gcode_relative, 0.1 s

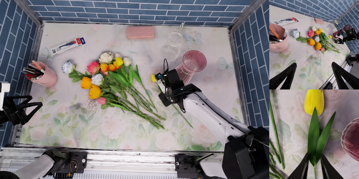R 317 -172 23, 22 2 -98, 56 -82 11, 29. L 236 380 196, 59 -59 -54, -35 -80 49, 92. Camera 146 -9 747, 26 0 -96, 3 -100 1

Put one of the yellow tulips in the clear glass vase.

T1 G91 G1 X0.1 Y0.7 Z-2.2 A0.0 B0.0 C0.0 S27.7
